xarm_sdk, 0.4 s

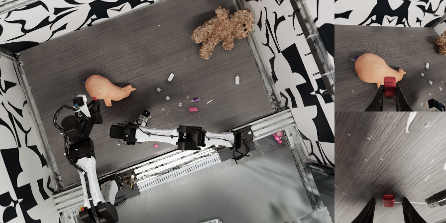R 193 130 13, -1 3 -100, -77 -64 -1, 41. L 369 228 204, 70 -46 -55, -35 -89 30, 17. Camera 172 -28 1389, 5 -1 -100, -34 -94 0
right.set_servo_cartesian([193.4, 129.9, 13.5, -179.3, 1.6, -50.3])
right.set_gripper_position(384)
left.set_servo_cartesian([369.3, 228.1, 204.2, 151.3, -51.5, 1.5])
left.set_gripper_position(157)

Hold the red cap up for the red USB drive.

right.set_servo_cartesian([199.3, 116.3, 19.5, -180.8, 0.0, -50.4])
right.set_gripper_position(387)
left.set_servo_cartesian([369.5, 228.2, 204.2, 151.3, -51.5, 1.5])
left.set_gripper_position(95)
